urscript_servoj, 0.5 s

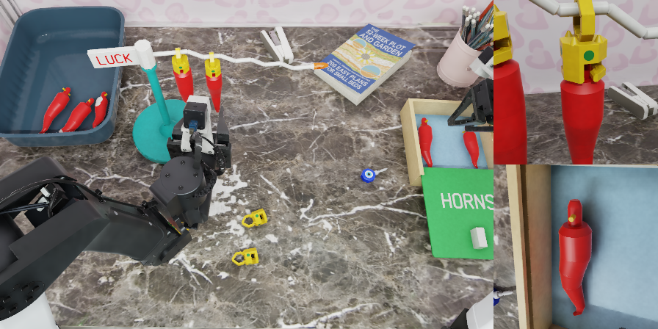R joints -24 123 107 -76 -24 -21, 406 -398 102, 12 40 -91, -1 -92 -40, 38. L joints -45 109 35 74 -39 2, 390 76 150, 100 -9 -1, -9 -100 -1, 44. Camera -2 3 716, 46 1 -89, 1 -100 0
servoj([-0.4108, 2.1443, 1.8716, -1.3316, -0.4150, -0.3706]) # right
rq_move(146) # right
servoj([-0.7786, 1.8993, 0.6130, 1.2991, -0.6830, 0.0275]) # left
rq_move(129) # left

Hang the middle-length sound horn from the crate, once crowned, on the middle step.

servoj([-0.7903, 1.8630, 0.6009, 1.2964, -0.6881, 0.0339]) # left
rq_move(128) # left
